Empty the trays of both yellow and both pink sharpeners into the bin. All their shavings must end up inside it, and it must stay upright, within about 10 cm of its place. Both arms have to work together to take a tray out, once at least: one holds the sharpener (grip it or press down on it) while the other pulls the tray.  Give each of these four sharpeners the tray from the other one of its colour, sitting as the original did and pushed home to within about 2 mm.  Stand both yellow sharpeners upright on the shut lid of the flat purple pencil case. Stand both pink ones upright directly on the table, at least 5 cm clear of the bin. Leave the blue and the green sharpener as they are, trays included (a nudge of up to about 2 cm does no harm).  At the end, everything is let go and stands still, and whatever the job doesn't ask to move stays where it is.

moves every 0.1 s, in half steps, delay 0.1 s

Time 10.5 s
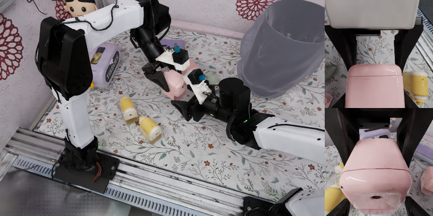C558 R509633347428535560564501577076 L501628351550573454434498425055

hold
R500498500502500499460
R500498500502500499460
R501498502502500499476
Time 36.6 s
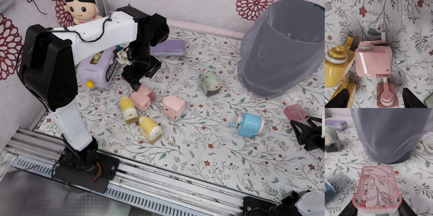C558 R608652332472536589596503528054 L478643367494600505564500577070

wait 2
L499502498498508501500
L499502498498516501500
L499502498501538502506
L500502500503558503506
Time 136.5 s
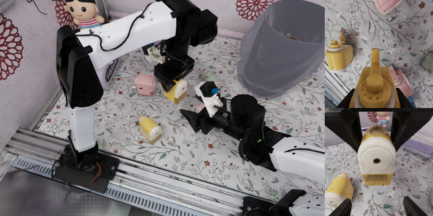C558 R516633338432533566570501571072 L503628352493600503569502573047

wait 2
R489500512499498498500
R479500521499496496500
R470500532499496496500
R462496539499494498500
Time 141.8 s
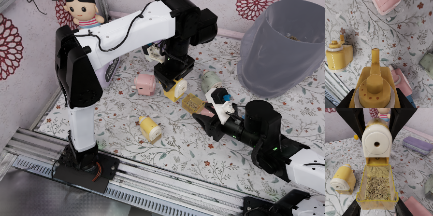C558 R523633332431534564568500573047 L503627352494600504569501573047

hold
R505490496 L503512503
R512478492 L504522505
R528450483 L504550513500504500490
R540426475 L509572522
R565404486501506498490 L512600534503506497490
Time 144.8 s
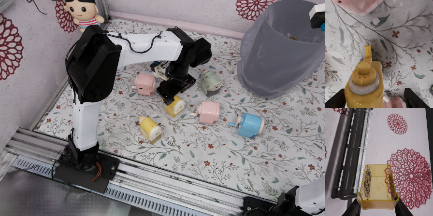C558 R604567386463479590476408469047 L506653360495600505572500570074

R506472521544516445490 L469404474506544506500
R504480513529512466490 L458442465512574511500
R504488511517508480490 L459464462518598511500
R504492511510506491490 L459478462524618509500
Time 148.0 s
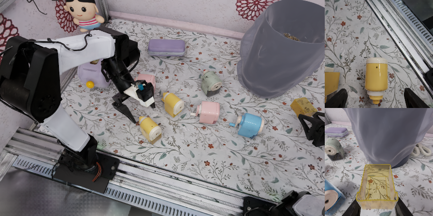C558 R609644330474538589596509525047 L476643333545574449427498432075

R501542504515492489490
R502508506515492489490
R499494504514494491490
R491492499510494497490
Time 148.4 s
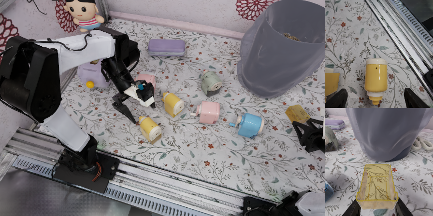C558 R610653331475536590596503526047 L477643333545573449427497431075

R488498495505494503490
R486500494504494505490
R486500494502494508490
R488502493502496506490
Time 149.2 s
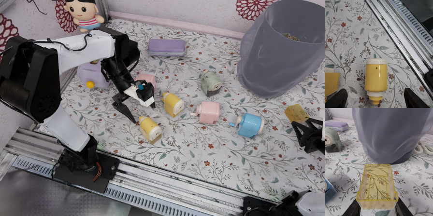C558 R609652331472533590596501529047 L477643333545573449427498431075

hold
hold
R502514501 L503514497
R502526499 L508526493
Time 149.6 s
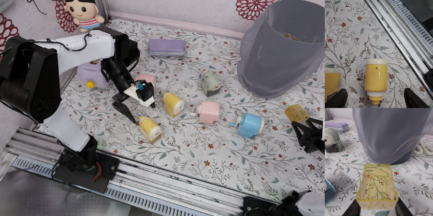C558 R609652331472532590596501529047 L477643333545573449427498431075

R499554498 L516556483
R499570498498500501490 L520584471
R502566501 L518592476
R507550504504500493490 L518588490
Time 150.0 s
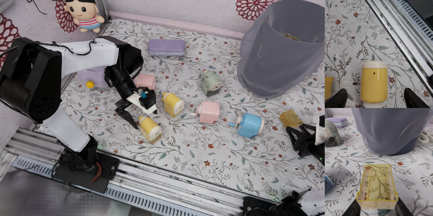C558 R608662330471534589596508529047 L478650330544574449426497432075

R511528507509500487490 L516570504
R511520507509500487490 L511560503
R510510505505500490490 L508538500
R507510502500502494490 L505526496
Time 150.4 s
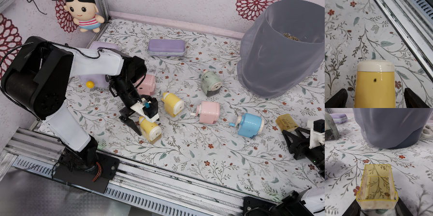C558 R608668330470532590595505530047 L479659330545575451427499432075

R506510500496504495490 L502518493496500499494
R506510498497504497490 L501516489494500500494
R506510498 L498516486492500500486
R504510499 L497516484492500500489
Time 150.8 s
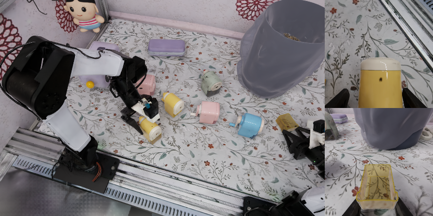C558 R608668331470531590595503530047 L480660331546575453427501431067

R504510499495502497521 L498512486492500500464
R504510499496502499521 L501506491496500499470
R501510498496502499516 L503502497498500499483
R500506500 L503502497498500499483
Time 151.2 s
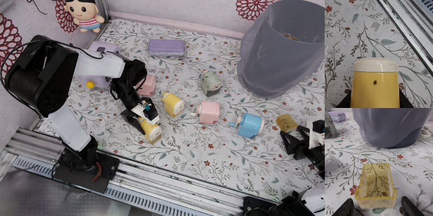C558 R609669330472532590596503529067 L479662329545574451427499431047

R500490494 L502488499498500501483
R503478489 L498476501
R506444477 L505442509
R508412470 L512408517
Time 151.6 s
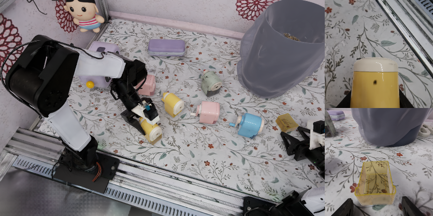C558 R609668329473534590596503528067 L480661329545574450427498431047

R503382474 L530370535502496499490
R491374478502492508500 L538350541500494500490
R475380479498490515500 L548352548497490503490
R466384479498490520500 L556362552493488504490
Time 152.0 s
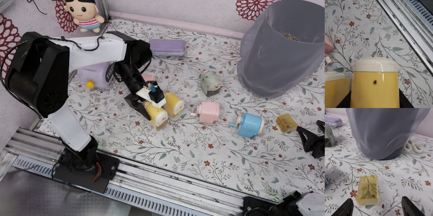C558 R614650326478534591597494525067 L486644337547575453428503431047

R437408486498486520500 L560404553487488506490
R414428491499482517500 L560434553485488507490
R374458499498476515500 L543462539487490506490
R348474509500472515500 L529472527491490505490
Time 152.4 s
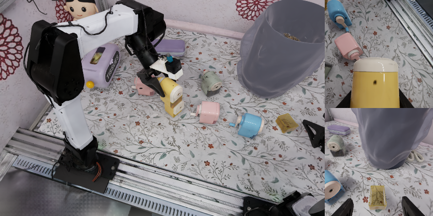C558 R607636325472535590595496531067 L498631349549575455431502428047

R334488511498472513500 L511476509494492502490
R341492513499476511500 L504476501496496501490
R354484522500482508500 L502478499
R360480526502486506500 L502478499
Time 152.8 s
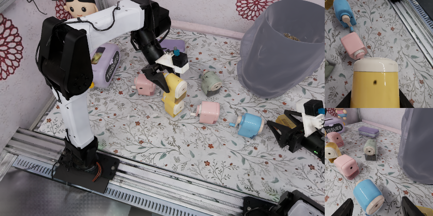C558 R578636326452535580586500551067 L500630351548574454433498426047

R364476533504488505500 L502480499
R369472538507492504500 L502482499
R370472540508494506500 L502484501
R369468544511496507500 L502488499
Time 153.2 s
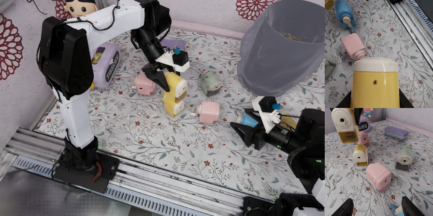C558 R550637327437538568574502567067 L500629351548574454433497426047

R374458547515496508500 L500494500
R377440555522496510500
R397420565527500515500
R410414569528504516500
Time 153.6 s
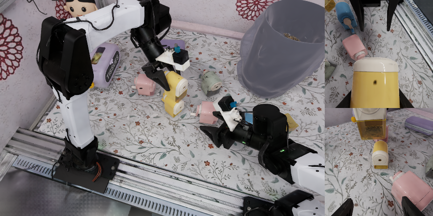C558 R529643330432545558566505575067 L500628351549574453433497426047

R436422564524506518500
R450432555522506516500
R468438539519504515500
R479442525517504514500
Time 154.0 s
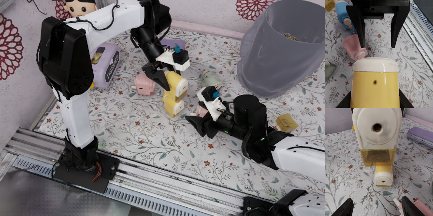C558 R520640337432541560567502575067 L500628351549574453433497426047

R484442517517502514500
R483444514515500514500
R485444513515500514500
R485446513515500514500
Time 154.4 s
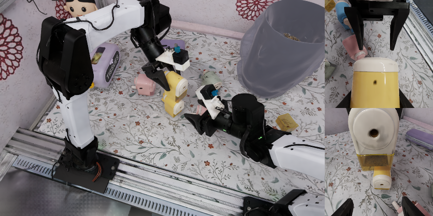C558 R519640338432540561568501574067 L500628351549574453433497426047

R486452510512500513500
R490464507509500508500
R495478504506500505500
R500488500
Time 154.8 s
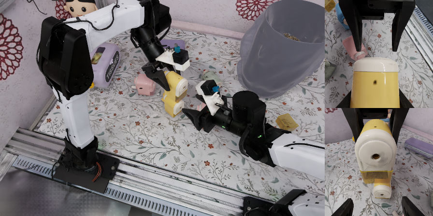C558 R517634340430534563567501574067 L500628351549574453433497426047

R501496498
hold
R501506498
R501508498
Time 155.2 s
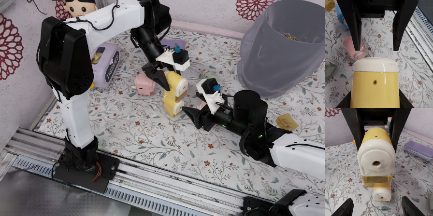C558 R517632340430532564568501574067 L500628351549574453433497426047

R501508498
R501508498
R501508498
R501508498
R501508498
R502508499
R492506509497498497500
R481506519
R471504528498498494500
R466500533498498494500
R470498530
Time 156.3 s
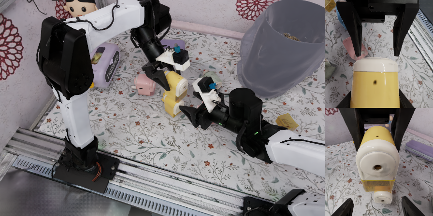C558 R514633342430533563567501574067 L500628351549574454433498426047

R477500528
R484506517
R491506513
R494502508
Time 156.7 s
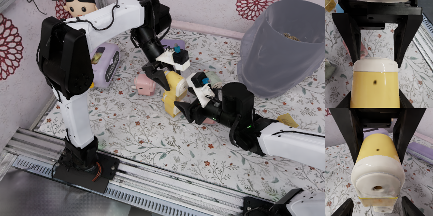C558 R511633345430534563567501574067 L500628351549574454433498426047

R496502507
R496502507
R496502507
R498502507
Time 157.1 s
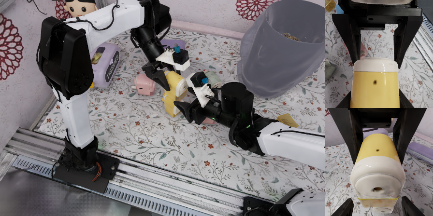C558 R511633345430534563567500574067 L500628351549574454433498426047

R499504502
hold
hold
hold
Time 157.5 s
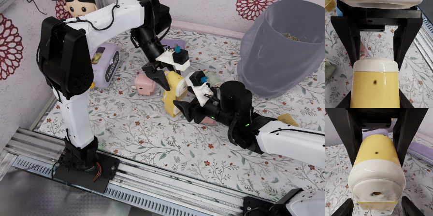C558 R511633346430534563567500574067 L500628351549574454433498426047

hold
hold
hold
R500500500500500500466
R500500500500500500466
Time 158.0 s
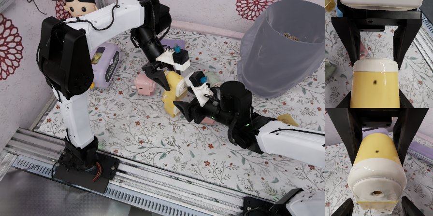C558 R511633346430535563567500574059 L500628351549574454433498426047

R500500500500500500482
R500500500500500500487
R500500500500500500487
R500500500500500500487
R503500497
R506498494
R517498486
R526498477
R539500463
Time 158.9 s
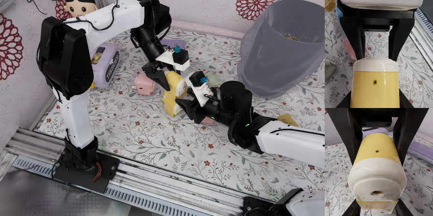C558 R511633345430535563567500574047 L500628351549574454433498426047

R547498456
R549500454
R547500454
R542500458
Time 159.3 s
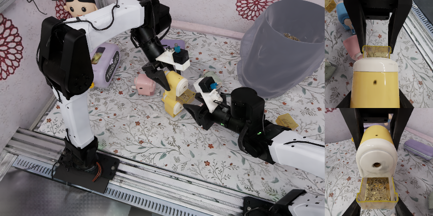C558 R517633340431535564568499574047 L501628351549574454433498426047

R538500461
R528500468
R521502473
R511506480
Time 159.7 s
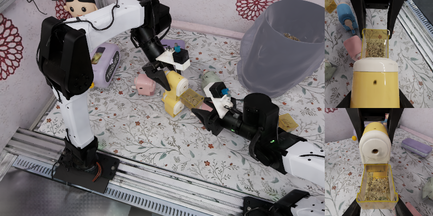C558 R523631336431534564568499573047 L501628351549573453433498426047

R507512483
R506512486
R507510488
R505508488
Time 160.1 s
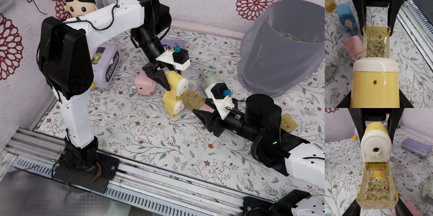C558 R523632335431535564568499574047 L501628351549573453433498426047

R505506488
R503504491
R503500495
hold
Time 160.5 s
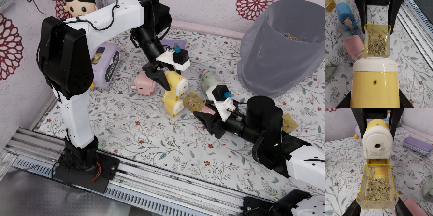C558 R524632334431535563567500574047 L501628351549574454433498426047

hold
hold
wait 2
R505490496 L494500487500496500490
R510480491 L487500477500494500490
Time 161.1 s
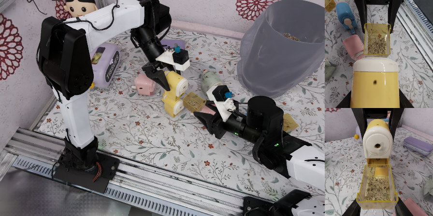C558 R524632333430535563567500575047 L500628350549574453433497426047

R528450481 L474518458502488499490
R540428475 L470532449505482496490
R564406484501506498490 L472580450505480496490
R580396494503508497490 L484614463506482494490
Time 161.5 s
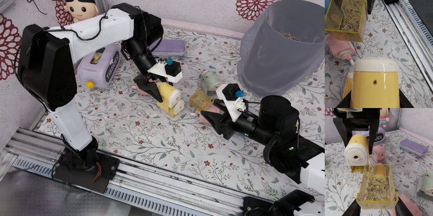C558 R530624331431533565568499573047 L493632340549574454437494422047

R602406511502514493490 L500630487508484493490
R615418521500516492490 L509630503510488491490
R619422526500516492490 L522600523515492487490
R616416525502514493490 L528580529517494486490
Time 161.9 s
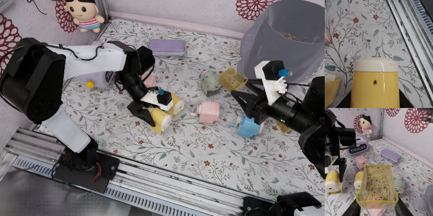C558 R550606335442529576578493562047 L487652331550574456443490418047

R611412527505510494490 L529558533514496490490
R609408527507510496490 L525550526510498493490
R606406539514508490490 L520532523506498494490
R603406548521506485490 L515520516505500494490
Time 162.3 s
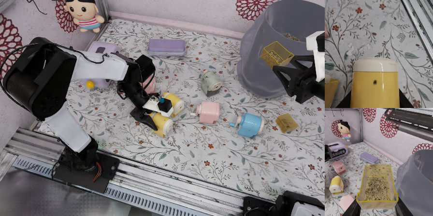C558 R572591341455527585586487549047 L489661333553574460444495417047

R594408567532500474490 L512514513
R588410582543498462490 L509512510
R574406605558492444490 L509512508
R566400620573490430490 L509512508
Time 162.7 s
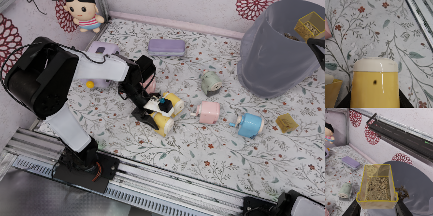C558 R589579351462520590586471542047 L490662334555574461444498417047

R557400625583490416490 L506512506500500500528
R553402620589494408490 L504512507500500500528
R539416599591502395490 L504510505502500501522
R528430579591510382490 L501504504
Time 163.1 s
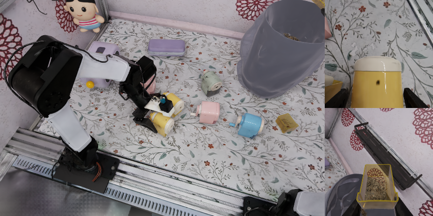C558 R600571371462504593566431529047 L491663335555574461444497417073

R517442564592518376490 L501484502
R517450562590524372490 L498470501
R521458563589528374490 L499430502
R525464561586530377490 L502392506
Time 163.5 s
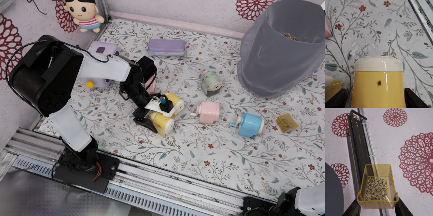C558 R602567380463488592516401493047 L491663335555574461444497417074

R522466552578528392490 L505362530499506496500
R518466545569526406490 L503354543495512497500
R509468531554520431490 L500388563489520497500
R505470524541516450490 L496426568481526500500
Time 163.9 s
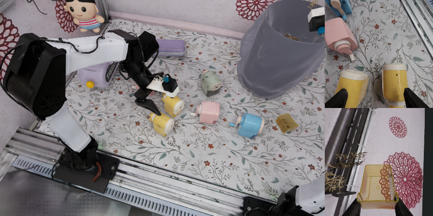C558 R604567387462477589465414463047 L495642344557574464442504418074

R501476516526512469490 L494488562477530499500
R502482514518508482490 L495524558478532496500
R502488514510506493490 L494530535483526493500
R505494515508504498490 L496518522487520491500
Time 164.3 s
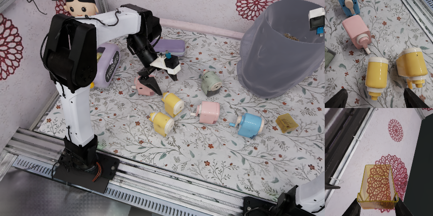C558 R604565388461472588450427454047 L496642360551572453433498425074

R504496513500502508490 L497494503493514492500
R503498510495500516490 L499482496496508493500
R499498498480496537490 L497480490494504494500
R496498487468492558490 L497482490493502496500
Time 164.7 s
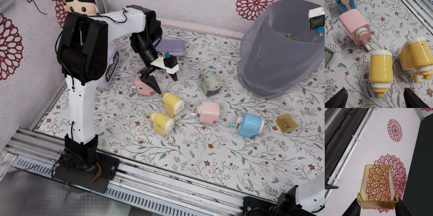C558 R604565388461471587451426454047 L496645362549570448428499430074

R491500469447486587490 L497484490493502496500
R483494453435480608490 L498484492493500496500
R481490443424476626490 L498488494495500497500
R482498441415474639490 L499492496
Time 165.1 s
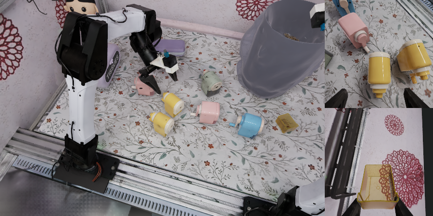C558 R602563383463478590484406470047 L496644362549569447428498431074

R482518441407472646490 L499496498
R482536441401472649490
R472560421399484642490
R457578402397492634490
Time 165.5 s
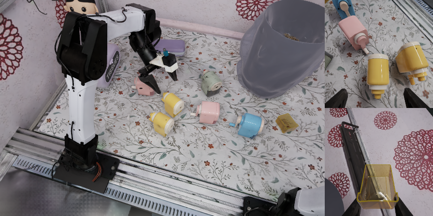C558 R600560374462488592545411507047 L496643361550568446428498431074

R439596375396502624490
R430602360395506616490
R429624365404506596490
R430646375413502583490
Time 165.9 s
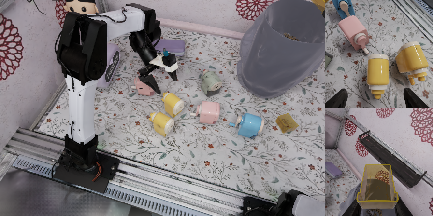C558 R591568355462508592581455537047 L496643361550568446428498431074

R431668391430496563490
R428670401445490546490
R426658408465484530490
R423642413479480519490
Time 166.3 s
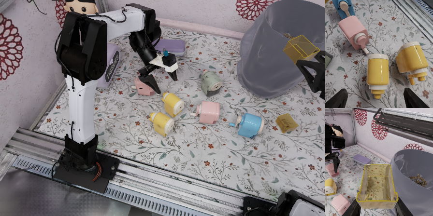C558 R581592338457526587588492546047 L496643361550568446428498431074

R425622425489478512490
R429606434494478506490
R448572453497482503490
R465548467501486502490
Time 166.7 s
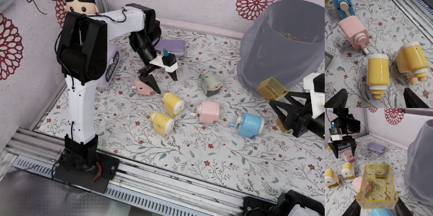C558 R570613326449530581585501553047 L496643361550568446428498431074

R478518484502490501490
R485512492501492504490
R488502495501494504490
R491502497501494502490
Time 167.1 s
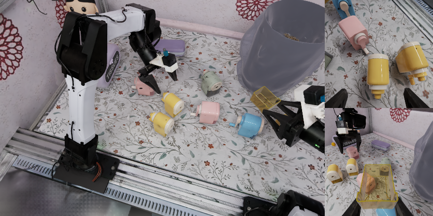C558 R568616323447529580583500556047 L496643361550568446428498431074

R490502495501494502490
R490502495499494504490
R493502496
R495502497
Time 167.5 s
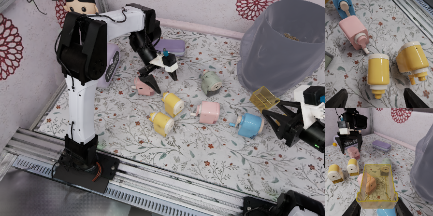C558 R567616323446529579582500557047 L496643361550568446428498431074

hold
hold
hold
hold
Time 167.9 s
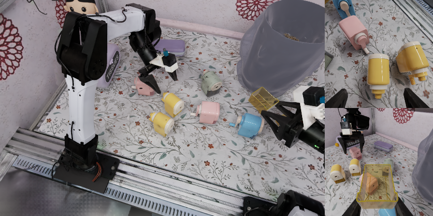C558 R567616323444528578581500558047 L496643361550568446428498431074

hold
L506512492
L512522484
L524550468
L532572453
